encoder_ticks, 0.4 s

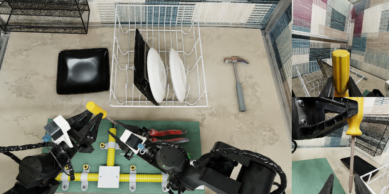R joints 58 106 26 87 2 -13, 238 61 173, 56 82 11, 79 -57 21, 34. L joints -35 64 7 76 9 -10, 247 105 267, 69 -65 32, -71 -69 12, 23. Camera 14 -6 881, 42 -3 -91, -3 -100 2
2713,3256,2345,3040,2075,1896,34,1650,2773,2129,2917,2145,1939,23

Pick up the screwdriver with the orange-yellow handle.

2712,3255,2343,3051,2074,1898,33,1653,2773,2120,2889,2135,1953,0
